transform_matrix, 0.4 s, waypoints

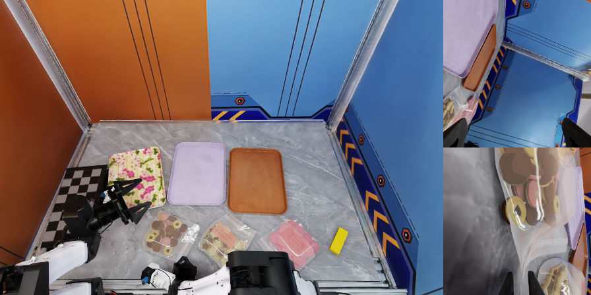R 118 63 25, 81 10 -58, 58 -25 77, 15. L 285 190 167, 62 -78 -7, 31 16 94, 94. Camera -128 -62 881, 64 0 -77, 0 -100 -1
right matrix: 0.066 0.581 0.811 0.118 0.963 -0.251 0.101 0.063 0.262 0.774 -0.576 0.025; gripper: 0.015
left matrix: 0.720 0.314 0.619 0.285 0.602 0.161 -0.782 0.190 -0.345 0.936 -0.073 0.167; gripper: 0.094

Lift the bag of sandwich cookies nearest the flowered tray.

right matrix: 0.059 0.571 0.819 0.119 0.965 -0.244 0.100 0.063 0.257 0.784 -0.565 0.027; gripper: 0.000
left matrix: 0.720 0.313 0.619 0.285 0.603 0.160 -0.782 0.190 -0.344 0.936 -0.074 0.167
